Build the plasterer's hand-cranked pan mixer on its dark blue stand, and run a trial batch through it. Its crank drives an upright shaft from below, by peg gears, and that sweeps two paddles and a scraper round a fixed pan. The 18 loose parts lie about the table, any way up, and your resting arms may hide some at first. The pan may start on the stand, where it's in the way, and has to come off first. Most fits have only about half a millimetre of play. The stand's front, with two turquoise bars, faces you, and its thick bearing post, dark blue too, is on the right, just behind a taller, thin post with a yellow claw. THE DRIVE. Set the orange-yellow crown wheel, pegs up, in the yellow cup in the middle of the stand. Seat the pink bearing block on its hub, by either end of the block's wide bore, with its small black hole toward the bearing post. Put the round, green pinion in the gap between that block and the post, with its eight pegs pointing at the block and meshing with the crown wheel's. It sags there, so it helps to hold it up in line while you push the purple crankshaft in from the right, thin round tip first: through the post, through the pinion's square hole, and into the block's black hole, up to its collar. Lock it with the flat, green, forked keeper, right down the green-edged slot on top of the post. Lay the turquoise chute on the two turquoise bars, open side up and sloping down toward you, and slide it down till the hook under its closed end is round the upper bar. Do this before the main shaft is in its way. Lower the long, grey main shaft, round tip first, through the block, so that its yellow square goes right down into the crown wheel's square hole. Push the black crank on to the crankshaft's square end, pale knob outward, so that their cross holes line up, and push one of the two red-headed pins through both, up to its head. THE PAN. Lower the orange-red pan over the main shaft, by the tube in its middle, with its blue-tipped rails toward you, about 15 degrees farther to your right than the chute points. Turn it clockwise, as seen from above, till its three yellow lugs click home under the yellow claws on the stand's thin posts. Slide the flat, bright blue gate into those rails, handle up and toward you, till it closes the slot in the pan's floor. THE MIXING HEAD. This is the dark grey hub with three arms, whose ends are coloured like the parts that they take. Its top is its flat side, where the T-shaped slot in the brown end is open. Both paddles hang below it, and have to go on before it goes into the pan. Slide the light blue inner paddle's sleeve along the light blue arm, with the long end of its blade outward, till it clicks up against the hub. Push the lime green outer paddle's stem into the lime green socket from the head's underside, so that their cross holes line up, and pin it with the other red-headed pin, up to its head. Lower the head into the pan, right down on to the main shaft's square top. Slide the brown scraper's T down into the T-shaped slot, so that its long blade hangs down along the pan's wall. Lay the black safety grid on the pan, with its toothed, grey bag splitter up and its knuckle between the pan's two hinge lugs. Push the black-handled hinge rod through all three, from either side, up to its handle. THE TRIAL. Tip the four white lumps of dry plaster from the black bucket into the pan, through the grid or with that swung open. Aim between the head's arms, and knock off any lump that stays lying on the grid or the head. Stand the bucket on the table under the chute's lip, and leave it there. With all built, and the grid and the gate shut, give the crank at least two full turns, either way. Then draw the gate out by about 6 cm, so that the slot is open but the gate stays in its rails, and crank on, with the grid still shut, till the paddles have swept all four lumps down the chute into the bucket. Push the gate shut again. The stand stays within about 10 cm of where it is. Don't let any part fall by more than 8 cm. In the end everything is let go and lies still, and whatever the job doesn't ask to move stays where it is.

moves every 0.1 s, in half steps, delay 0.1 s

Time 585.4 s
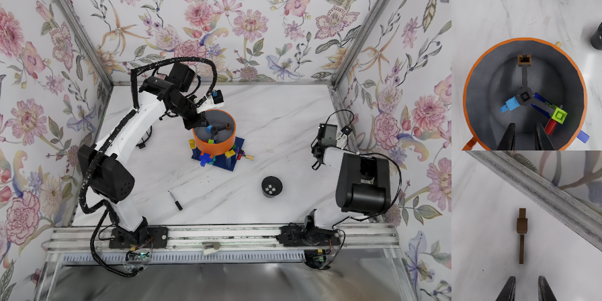C560 R613719377554572544564499423021 L487671379549585518528505404019

L500510502
L500510502
L500510502
L500510502
L500510502
L500508502
L500508502
L500506502
L500506502
L501504504
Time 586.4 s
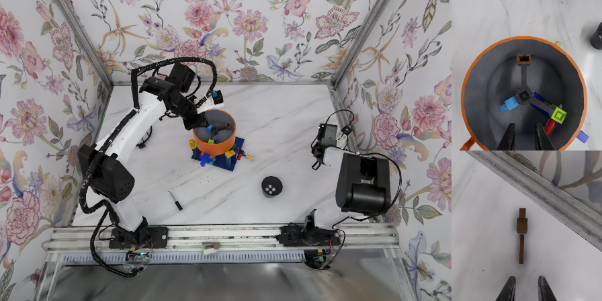C560 R613719377554572544564499423021 L487672379549586518528504404018

L501504504
hold
hold
hold
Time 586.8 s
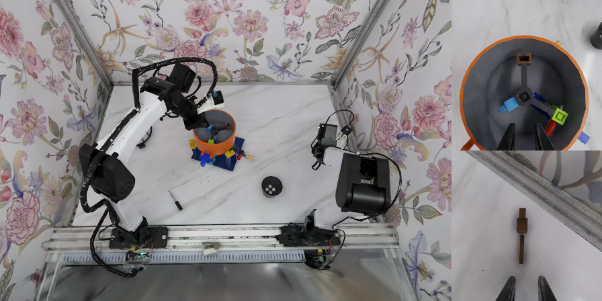C560 R613719377554572544564499423021 L487672379548586518528504404018

hold
R507508507502502500508
R512516517504504501508
R517524522504504501505
R522532525
R524530529
